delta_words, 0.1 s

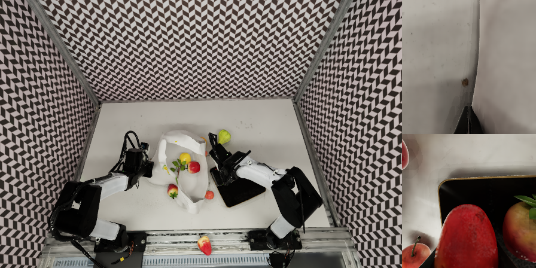R 78 933 357, -11 98 14, 92 5 39, 51. L -268 949 438, 11 78 61, 98 0 -18, 2. Camera 978, -2 84 54, 100 2 0

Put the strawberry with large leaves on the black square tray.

R down 7 near 3 tipaway 0 close 40 L close 2
